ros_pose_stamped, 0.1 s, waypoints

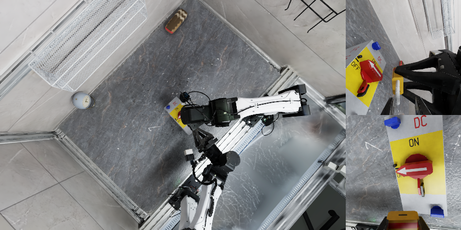R 257 19 195, 17 29 -94, -22 -92 -33, 31. L 204 35 203, 97 -16 -16, 9 -35 93, 25. Camera 289 91 928, 5 -5 -100, -73 -68 0
right_pose: {position: {x: 0.2568, y: 0.0193, z: 0.1949}, orientation: {x: -0.977, y: 0.125, z: -0.065, w: 0.159}}
right_gripper: {position: 0.0311}
left_pose: {position: {x: 0.2037, y: 0.0349, z: 0.2026}, orientation: {x: 0.655, y: 0.388, z: 0.496, w: 0.418}}
left_gripper: {position: 0.0246}

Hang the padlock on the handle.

right_pose: {position: {x: 0.2568, y: 0.0193, z: 0.1949}, orientation: {x: -0.977, y: 0.124, z: -0.064, w: 0.159}}
right_gripper: {position: 0.0000}
left_pose: {position: {x: 0.2067, y: 0.0316, z: 0.1938}, orientation: {x: 0.665, y: 0.380, z: 0.490, w: 0.416}}
left_gripper: {position: 0.0238}
